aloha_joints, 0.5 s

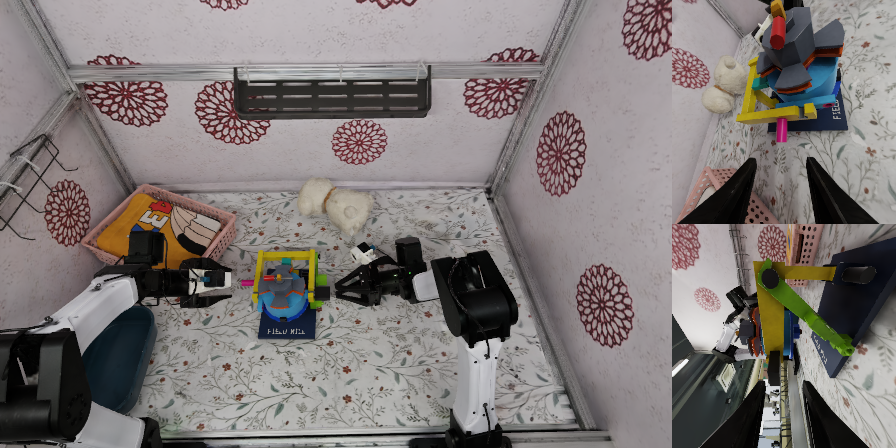R joints 10 119 53 24 -87 47, 330 -73 110, -14 99 -4, 5 -4 -100, 37. L joints 2 87 53 -28 47 89, 332 192 147, 34 -73 -59, -88 -3 -48, 52. Camera -136 -55 900, 65 -1 -76, -2 -100 0
[0.027, 1.512, 0.927, -0.497, 0.823, 1.561, 0.59, 0.177, 2.073, 0.931, 0.422, -1.513, 0.818, 0.42]

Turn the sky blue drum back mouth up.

[0.027, 1.512, 0.927, -0.497, 0.823, 1.561, 0.60, 0.183, 2.056, 0.883, 0.615, -1.536, 0.954, 0.42]
